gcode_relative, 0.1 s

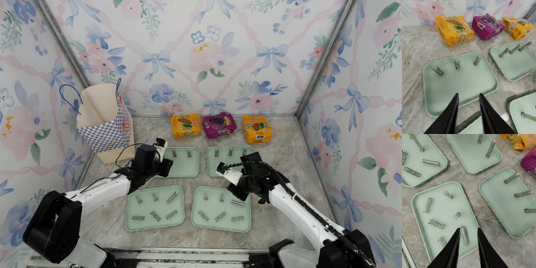R 260 -161 124, 37 42 -83, 83 -54 10, 30. L 385 103 118, 67 -37 -65, -38 -92 13, 35. Camera -103 -56 878, 64 1 -76, -3 -100 -3

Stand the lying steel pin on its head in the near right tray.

T1 G91 G1 X-3.0 Y-13.6 Z-0.6 A-1.3 B1.5 C2.2 S30.9
T2 G91 G1 X-7.2 Y-4.8 Z1.2 A-0.6 B-1.2 C-2.3 S36.3
